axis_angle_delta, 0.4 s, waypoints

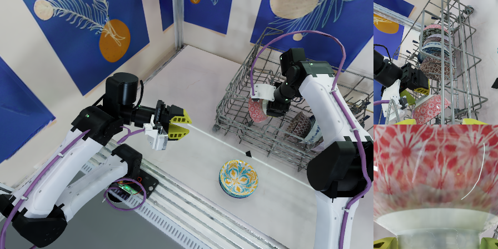R 459 -9 133, 30 19 -93, 89 30 35, 45. L 140 158 259, 44 -87 -23, -52 -3 -86, 24. Camera -119 -10 707, 48 31 -82, 54 -84 -1

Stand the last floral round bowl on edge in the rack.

right position: -0.1 -0.2 -0.7; rotation: 0.28 0.96 -0.10 2.0; gripper: 0.0
left position: 0.0 0.0 0.0; rotation: 0.15 0.99 -0.07 0.2; gripper: 2.4
